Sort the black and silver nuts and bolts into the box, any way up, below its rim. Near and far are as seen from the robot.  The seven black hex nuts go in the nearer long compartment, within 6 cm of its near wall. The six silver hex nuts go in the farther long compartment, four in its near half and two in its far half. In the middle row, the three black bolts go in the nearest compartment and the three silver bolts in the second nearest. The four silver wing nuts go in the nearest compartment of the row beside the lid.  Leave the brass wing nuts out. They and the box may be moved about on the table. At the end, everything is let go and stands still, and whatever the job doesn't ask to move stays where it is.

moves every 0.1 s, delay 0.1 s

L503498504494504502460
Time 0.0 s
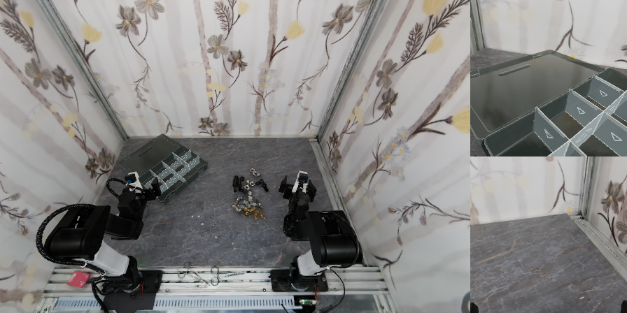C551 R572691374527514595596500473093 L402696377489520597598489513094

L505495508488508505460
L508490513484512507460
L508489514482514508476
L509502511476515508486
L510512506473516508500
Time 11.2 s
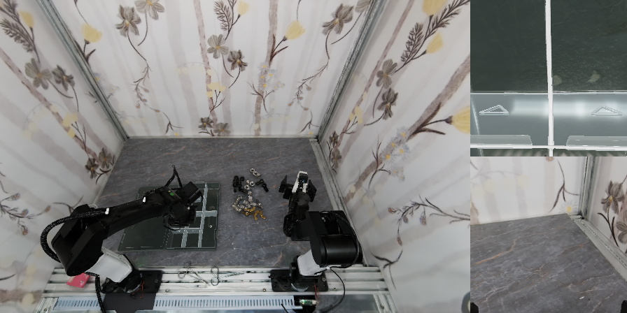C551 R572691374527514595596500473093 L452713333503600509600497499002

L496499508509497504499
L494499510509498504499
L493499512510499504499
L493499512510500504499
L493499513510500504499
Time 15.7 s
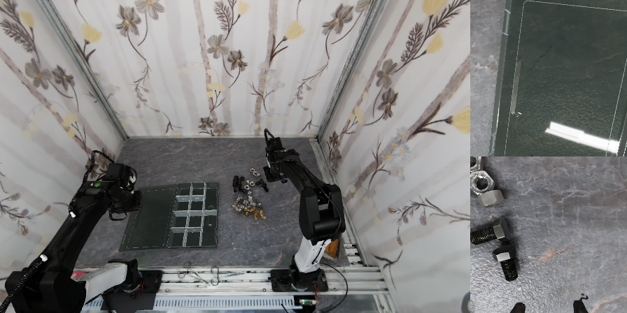C551 R548698381509595531596484521030 L404686340494596528598501519020

R489509485481491502500 L484498504504504500500
R489508489482491503500 L481497505504502500500
R492507490485493502500 L487497506504502501500
R494507487486494502500 L490496507505503500500
R495506488487495502500 L491496508505503500500
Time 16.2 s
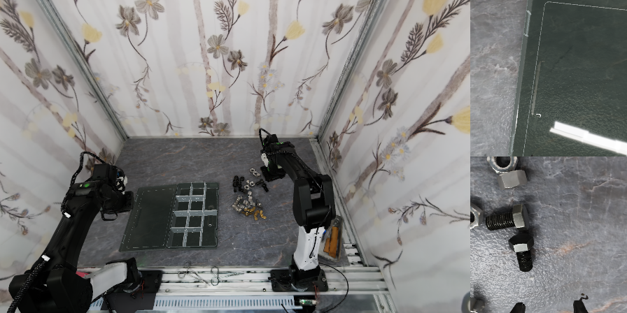C551 R545702379505599514594491532030 L398686339495596528598500517020

R496506490488495502500 L489496508505501500500
R496507491489495502500 L490496509504502501500
R496507491489495502500 L490496509504502501500
R496506491489495502500 L490495510505501501500
R496505492490495502500 L490494510505501501500
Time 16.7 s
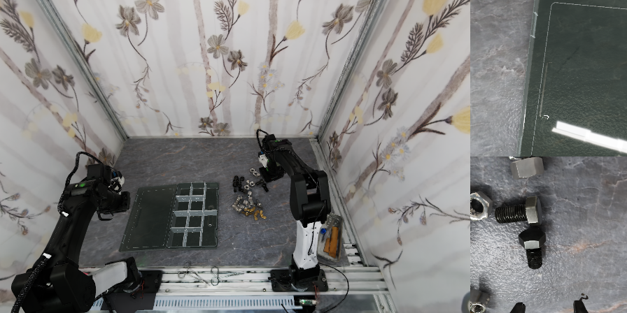C551 R543704379503600505593496537030 L394687339495596527599500517020

R497503492492497502500 L493493510505501500500
R499501491493498501500 L495494510505501500500
R499500492494498501500 L497495509505501500500
R500500493495499501500 L498495508505501501500
R500501493495499501500 L498495508505500501500
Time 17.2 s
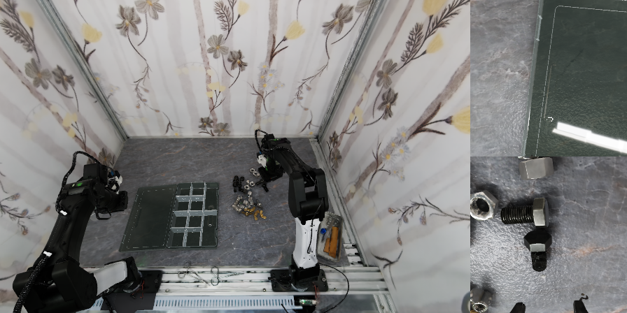C551 R542705379501600502592498540030 L393686340496596528599500516020

R500501493496499500500 L497495508505500501500
R501501495497500500500 L498496507504500501500
R501500498 L498496504
L499497502
L500498501
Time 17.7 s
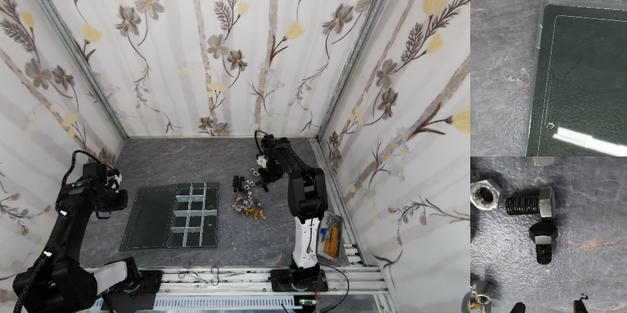C551 R542705377501600498592500540030 L392685342495595531599500516020

hold
hold
hold
hold
hold
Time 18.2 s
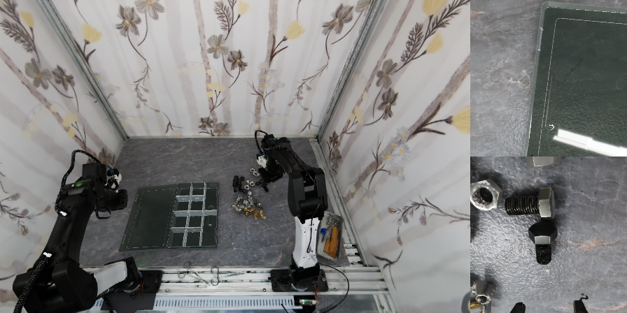C551 R542705377501600498592500540030 L392685342495595532599500516020

hold
R498512501
R495523502500499500500
R496523501
R495528499
R495525500
R495524500
R496518501
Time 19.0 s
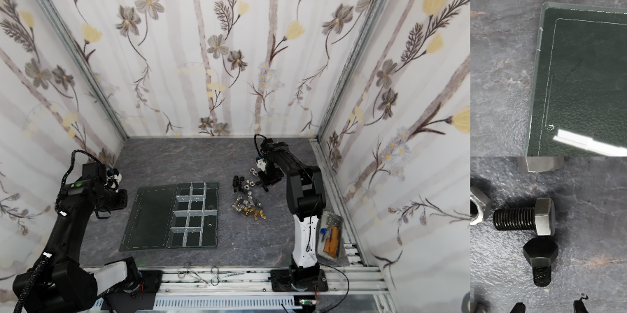C551 R542713377501600498592500540030 L392685342495595532599500516020

R496516500
R496515499
R496515497
R496516497
R496515497
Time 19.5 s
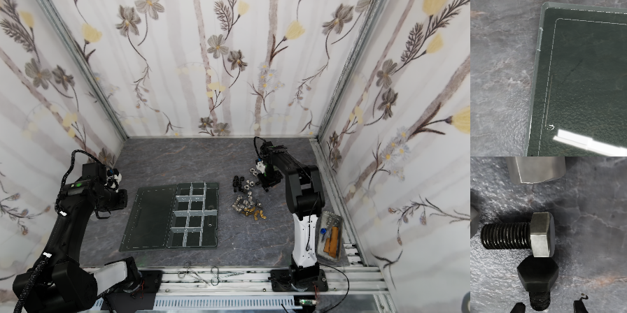C551 R542717378501600498592500540030 L392685342495595532599500516020

R496515497
R496514496
R496511496
R496509496
R496507496
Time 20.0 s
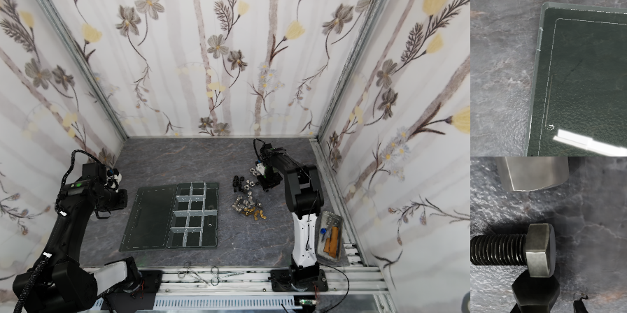C551 R542720378501600499592499540030 L392685342495595532599500516020

R496506495
R496506495
R497506494
R497505495
R498503497
hold
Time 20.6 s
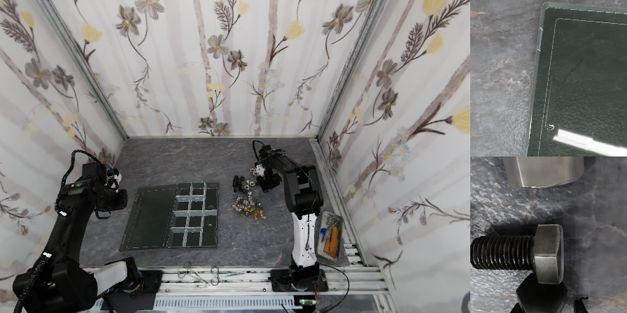C551 R541722377501600498591500541030 L392685342495595532599500516020

hold
hold
hold
hold
R500500500500500500469
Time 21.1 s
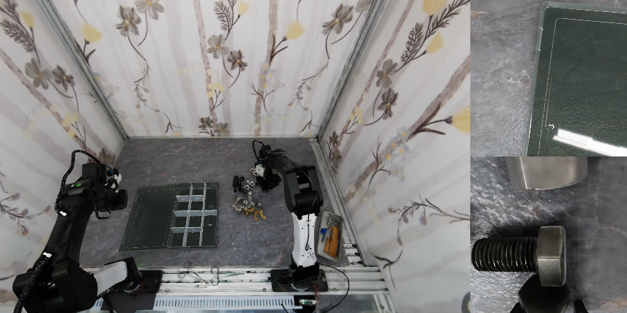C551 R541722378501600499591500540030 L392685342495595532599500516020

R500500500500500500469
R500500500500500500486
R500500500500500500486
R500500500500500500486
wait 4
R500488499
R499476499
R493466494500498500490
R486455491501496500490
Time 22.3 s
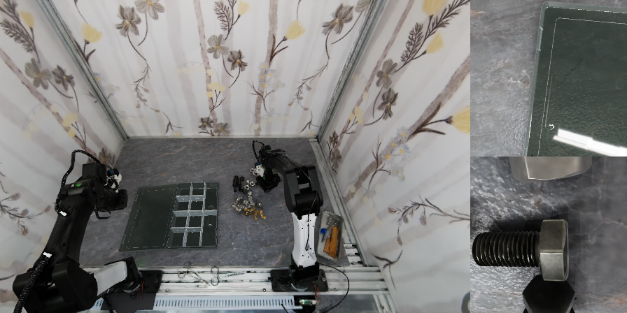C551 R541721376501600496591500541015 L392685342495595532599500516020

R477452486502493500490
R472450482503491501490
R470453479503489501490
R470458478503489501490
R470463477502488501490
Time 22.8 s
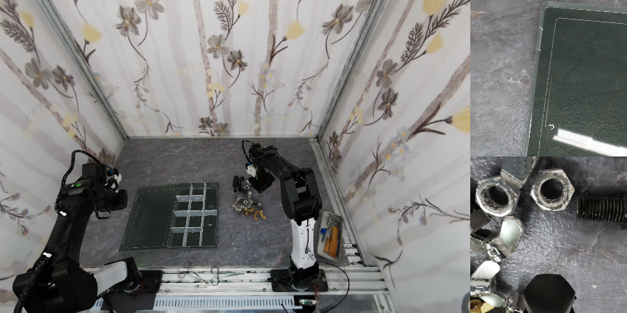C551 R531711369502600494586501551015 L392685342495595532599500516020

R470465477502487501490
R469466476502486502490
R469467476502485502490
R468467476502484503490
R467468476502483503490
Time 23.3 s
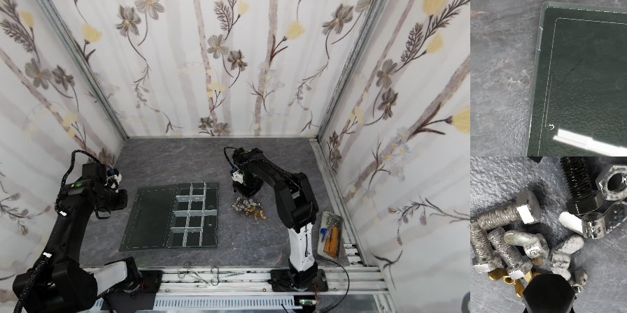C551 R517706359505600492575502566015 L392685342495595532599500516020

R467470475502483504490
R467470475501482504490
R468471474501482504490
R467471475501482505490
R468475474500482504490
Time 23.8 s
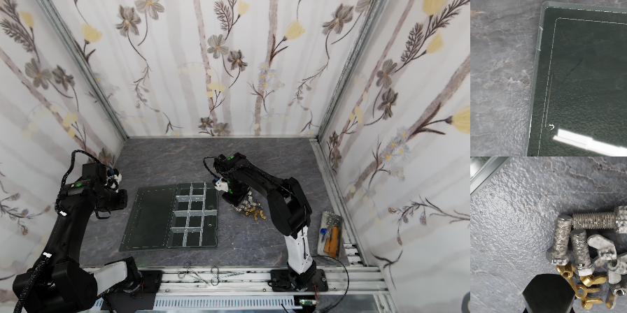C551 R501701347505599491556505582015 L392685342495595532599500516020

R468477473499482504490
R467479473499482504490
R467483473498482503490
R467488472497482502490
R468490472497482502490
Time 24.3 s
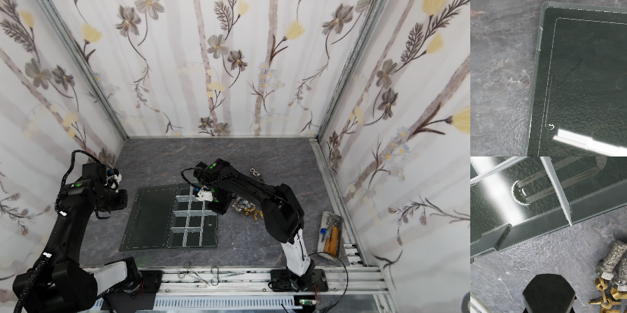C551 R488696337504600491538507592015 L392685342495595532599500516020

R469490472497483502490
R468489472497484502490
R468489473497485502490
R469491473497486502490
R481492481498490501490
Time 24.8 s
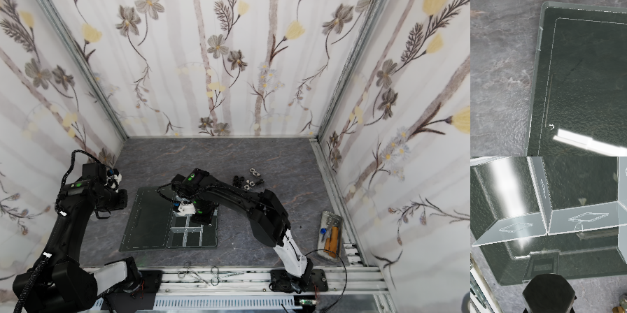C551 R473696326504599489517510598015 L392685342495595532599500516020

R485492483498491501490
R487492486498493501490
R484492487498493502490
R488493489498494502490
R490494489498495501490
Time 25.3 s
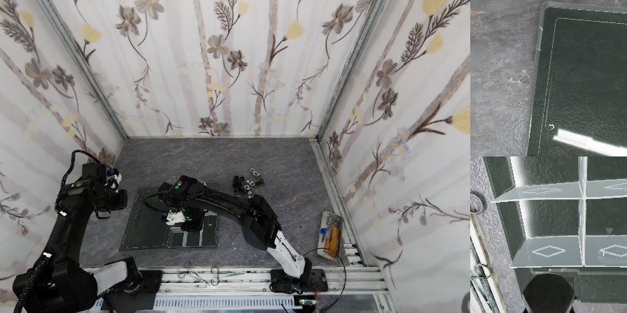C551 R465696319504599488507512599015 L392685342495595532599500516020

R493494491499495501490
R492494493499496501490
R493495493499496501490
R492495493499496502490
R493495493499496502490
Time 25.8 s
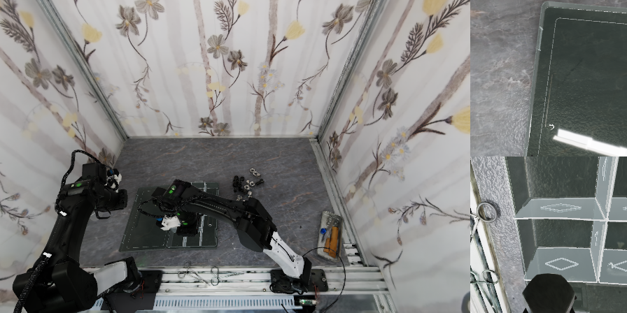C551 R463697317505599487504512599015 L392685342495595532599500516020

R492494493499496502490
R493494495499497502490
R496493497499497502490
R499493498
R499492499
